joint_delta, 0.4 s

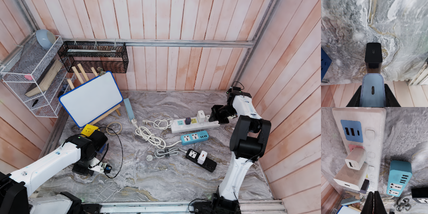R joints -14 118 97 -63 -24 66, 421 -347 106, 20 37 -91, -95 -14 -27, 0. L joints -25 73 44 -66 -22 76, 176 295 88, 8 39 -92, -98 20 0, 27. Camera -115 -43 872, 64 -2 -77, -2 -100 1

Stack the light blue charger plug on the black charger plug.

R500502500498501499501 L510512471556505506485
